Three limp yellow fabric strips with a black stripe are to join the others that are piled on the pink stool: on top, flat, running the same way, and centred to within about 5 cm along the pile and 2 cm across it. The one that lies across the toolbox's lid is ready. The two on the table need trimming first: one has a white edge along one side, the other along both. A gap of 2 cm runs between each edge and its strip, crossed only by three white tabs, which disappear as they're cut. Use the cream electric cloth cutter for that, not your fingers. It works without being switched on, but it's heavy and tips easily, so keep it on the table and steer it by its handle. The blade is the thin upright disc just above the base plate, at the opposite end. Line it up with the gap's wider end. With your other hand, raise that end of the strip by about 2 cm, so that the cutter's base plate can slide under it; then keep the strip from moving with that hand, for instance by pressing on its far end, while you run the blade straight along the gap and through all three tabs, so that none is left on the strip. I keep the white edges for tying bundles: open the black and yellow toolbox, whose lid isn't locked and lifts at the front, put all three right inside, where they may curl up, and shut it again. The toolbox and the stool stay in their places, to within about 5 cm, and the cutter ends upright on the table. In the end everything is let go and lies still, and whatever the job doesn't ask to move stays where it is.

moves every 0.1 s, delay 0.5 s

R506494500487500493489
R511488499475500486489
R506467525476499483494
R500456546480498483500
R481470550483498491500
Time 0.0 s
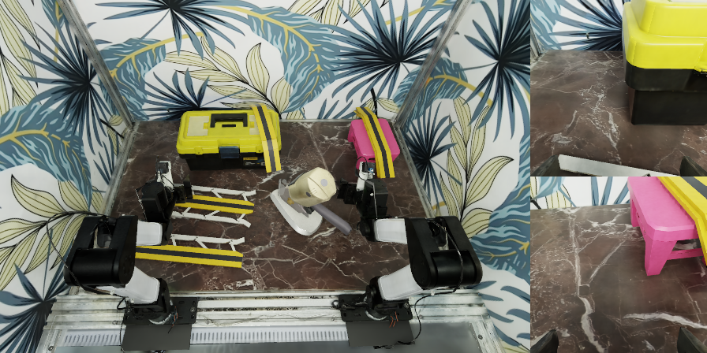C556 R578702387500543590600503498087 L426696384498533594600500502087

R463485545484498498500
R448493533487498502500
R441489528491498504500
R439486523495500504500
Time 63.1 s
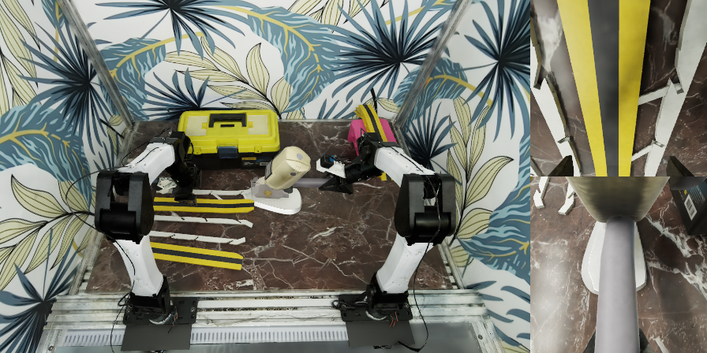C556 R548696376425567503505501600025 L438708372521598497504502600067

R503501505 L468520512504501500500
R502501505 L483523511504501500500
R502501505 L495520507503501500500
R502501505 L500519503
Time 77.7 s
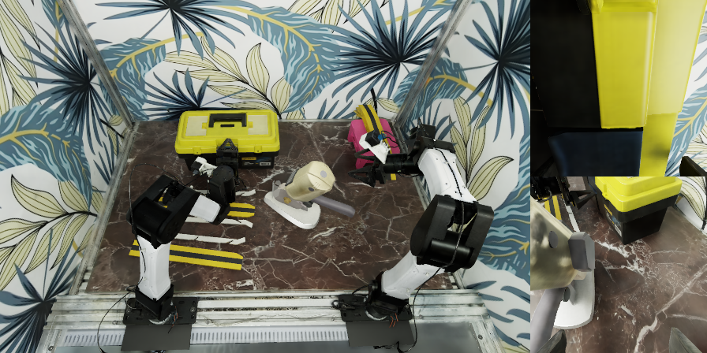C556 R566671385420550533539501592076 L472685406498504600504400504086

R454520568504497505500 L500457512508500497500
R454523569505499505500 L499462509508499496500
R453524570506500504500 L498467507508499496500
R460524557505503501500 L498474504507499496500
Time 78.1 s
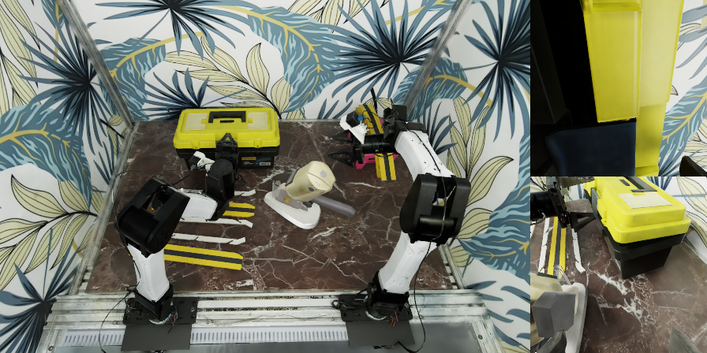C556 R549670398411540522526504596076 L472678406498505600507400505086

R467524545505505498500 L498477502507499496500
R477521530504505496500 L498478501506500496500
R482518526504505495500 L498479501506500496500
R489516522504506494500 L498479501506500496500
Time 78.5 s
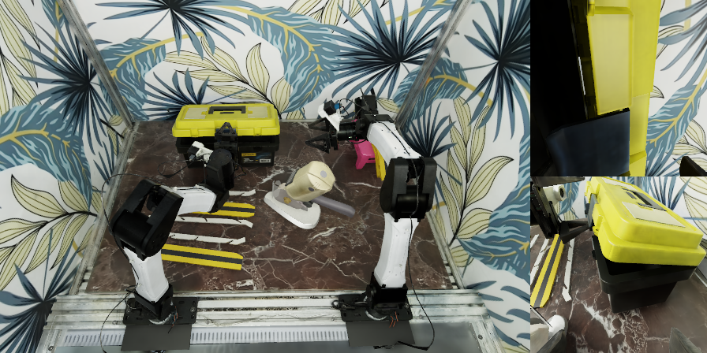C556 R535674413406531516518506598076 L472671409498502600505400502086

R493516518503506493500 L498479501507499496500
R496516516503506493500 L498481501506499496500
R497517516503506493500 L499484501505499497500
R497518516502506493500 L499489500504499498500
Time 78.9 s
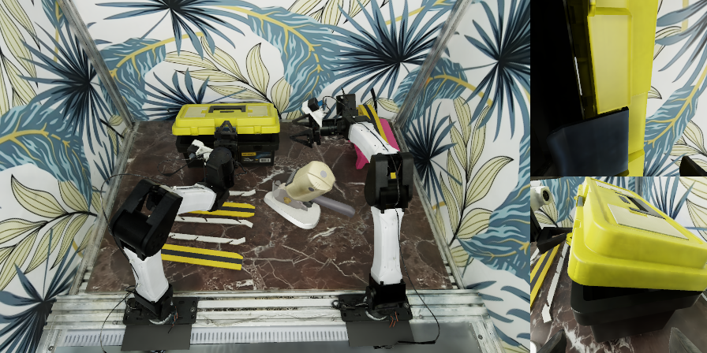C556 R524678422404526513514505599076 L472670410498501600505400501086

R497519515502506493500 L499494500
R498518514502507493500
R500514512502506494500
R502509510501506495500 L500503500
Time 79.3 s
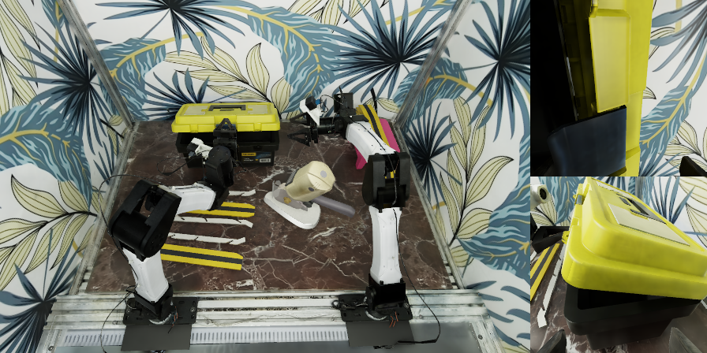C556 R523678423404525513514504599076 L471667410498498600503400498086

R504508507500505496500 L500504500
R503506505499504497500 L501504500
R502505502 L501503500
R502504500 L501503500
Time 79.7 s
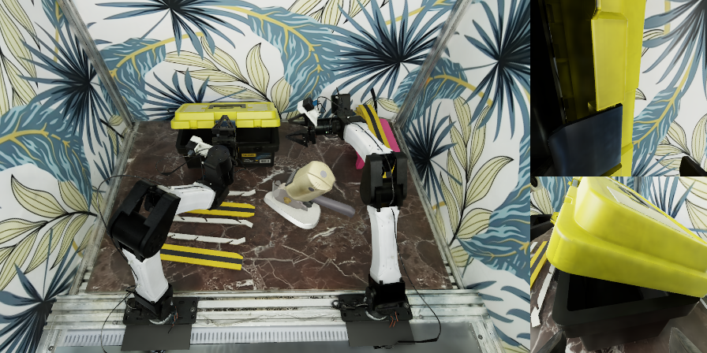C556 R521681425405527514515502599076 L471664410497495600502400495086

R501503499 L501503500
R500502498 L501503500
L500503500
L500503500
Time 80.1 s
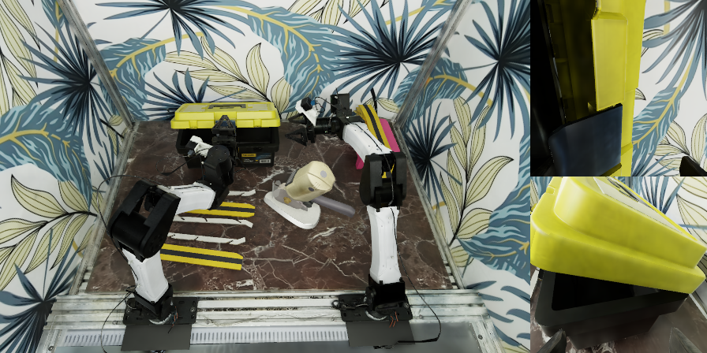C556 R522682427407530519520500598076 L471664410497495600502400495086

L500503500
R500498499 L500503500
R500498499 L500503500
R500498499 L500503500
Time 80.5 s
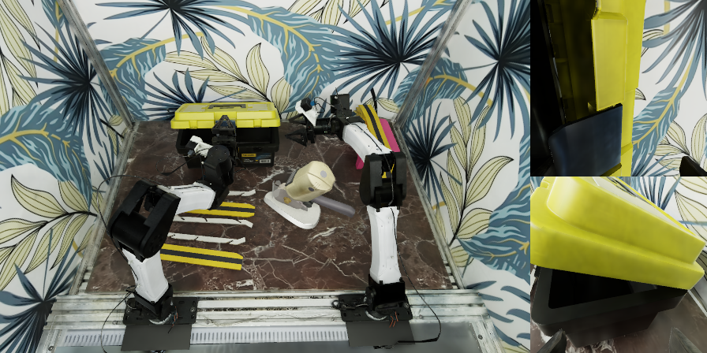C556 R522683427407531519520502598076 L471664410497495600502400495086

R500498500 L500503500
R500497500 L499503500
R500497500 L500503500
R500497500 L501503500
R500498500 L501503500
R500498500 L501503500
R500498500 L501502500
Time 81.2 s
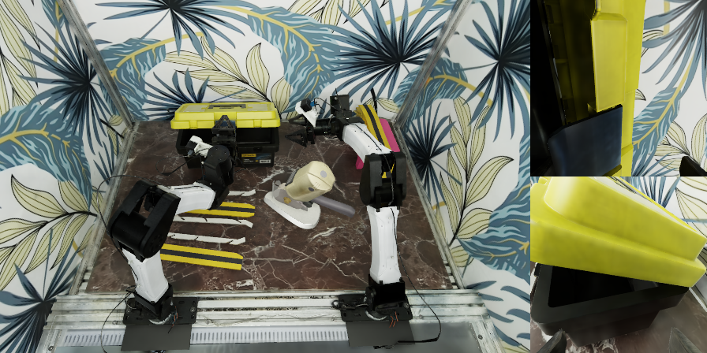C556 R522683427407531519520502598076 L471664410497495600502400495086

R500498500 L501502500
R500498500
R500498500
hold
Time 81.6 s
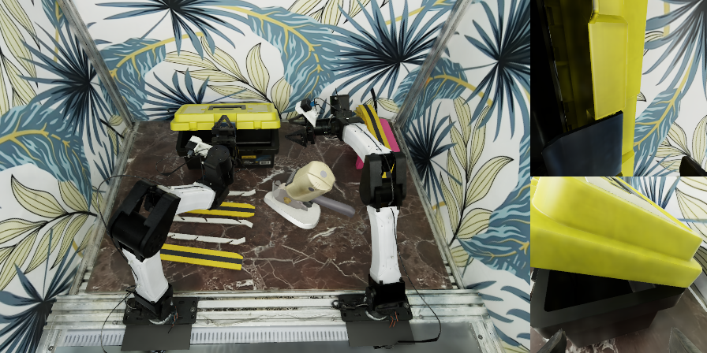C556 R522683427407531519520502598076 L471664410496495600502400495086

R494499501501501500500
R487499502501503500500
R480500503501504500500
R476502503500505499500
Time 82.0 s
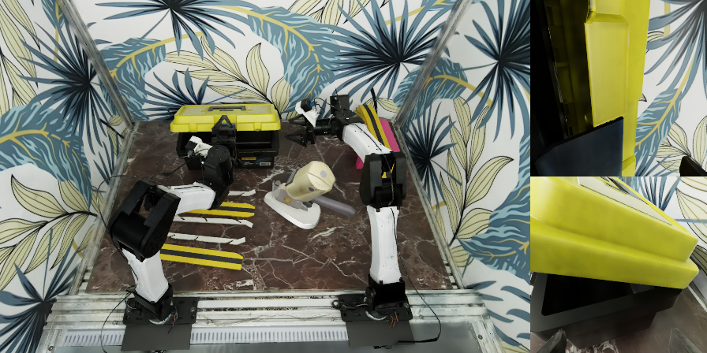C556 R522683427407531518520502598076 L471664410496495600502400495086

R476500504501506499500 L502505500498502501500
R480500505502507499500 L504509500496503502500
R490505505502506499500 L505500510496503502500
R496506506503505499500 L506490519496503503500
R501508505501505498500 L504478528497503502500
R502515503498505497500 L503471532499502502500
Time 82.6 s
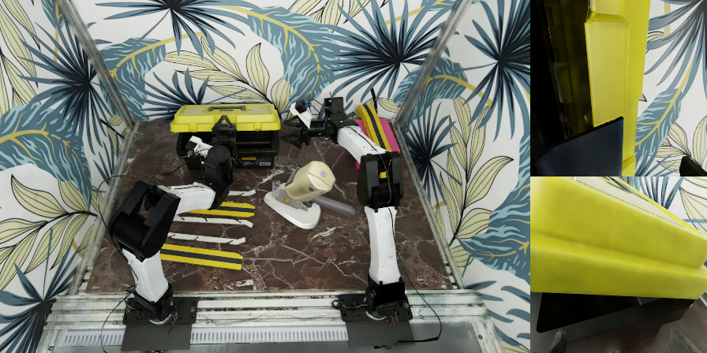C556 R516685426407530519521503598076 L471664410496495600502400495086

R502515502498504497500 L502473534
R502514502498504497500 L503477535498502503500
R502514502498504496500 L503483538499502503500
R502514501498504496500 L503487540500502503500
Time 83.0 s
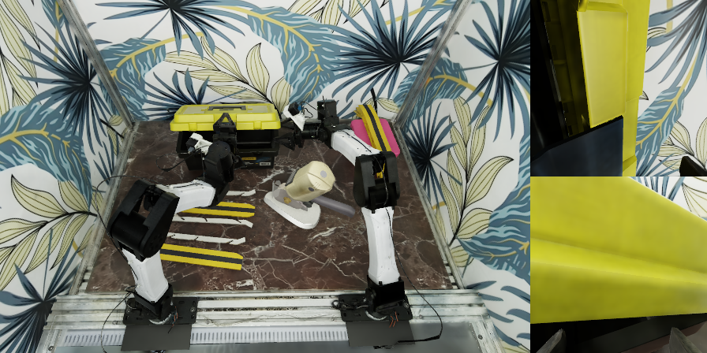C556 R512687427407530521524503597076 L472660414498496600503400496086

R502514501498504496500 L503493541499502503500
R502514501498504496500 L503496541498501502500
R502513500498503497500 L502497539497501502500
R502513500497503497500 L501498538497501501500
